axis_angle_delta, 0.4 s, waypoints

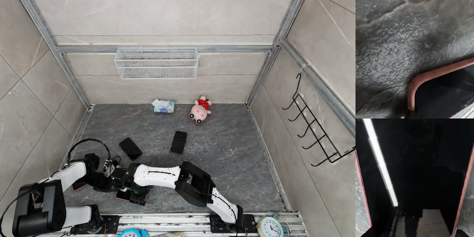R 121 103 25, -1 -2 -100, 98 -22 -1, 67. L 149 245 19, -8 -50 -86, -19 -84 51, 1. Camera -117 -57 888, 64 -1 -77, -1 -100 0

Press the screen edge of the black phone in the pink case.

right position: -0.1 0.1 -0.2; rotation: -0.60 0.10 0.79 0.6; gripper: 5.9
left position: -0.4 0.1 0.0; rotation: -0.67 -0.66 -0.35 0.2; gripper: 0.0
